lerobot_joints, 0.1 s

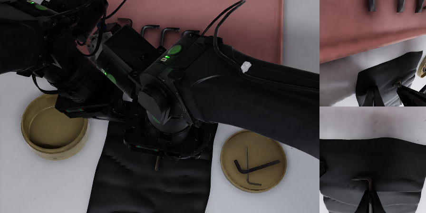R joints 47 116 81 -51 3 58, 268 -21 24, 7 5 -100, -18 -98 -6, 3. L joints -27 118 78 -39 30 -20, 322 40 18, -10 -51 -86, -16 -84 52, 0. Camera 3 1 701, 44 -3 -90, -1 -100 3
{"right_j1.pos": 47.4, "right_j2.pos": 115.6, "right_j3.pos": 81.5, "right_j4.pos": -50.5, "right_j5.pos": 2.6, "right_j6.pos": 57.8, "right_grip.pos": 3, "left_j1.pos": -27.2, "left_j2.pos": 118.4, "left_j3.pos": 78.2, "left_j4.pos": -39.2, "left_j5.pos": 29.8, "left_j6.pos": -20.1, "left_grip.pos": 0}

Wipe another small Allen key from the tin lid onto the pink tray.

{"right_j1.pos": 51.2, "right_j2.pos": 113.1, "right_j3.pos": 75.9, "right_j4.pos": -50.0, "right_j5.pos": 0.3, "right_j6.pos": 61.9, "right_grip.pos": 0, "left_j1.pos": -27.3, "left_j2.pos": 118.6, "left_j3.pos": 78.2, "left_j4.pos": -39.8, "left_j5.pos": 28.5, "left_j6.pos": -20.6, "left_grip.pos": 0}
